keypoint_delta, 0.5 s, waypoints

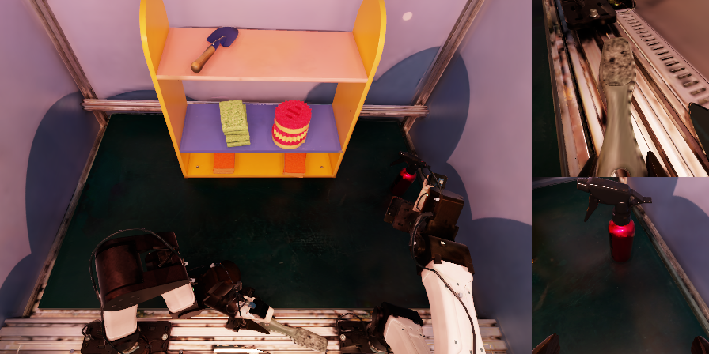R 394 681 373, 30 64 71, 93 -3 -37, 97. L 26 848 137, 83 45 -33, -37 0 -93, 34. Camera 857, 2 82 57, 100 -3 0

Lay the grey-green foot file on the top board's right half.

R516508479498503499503510485 L498471500501512523481515475
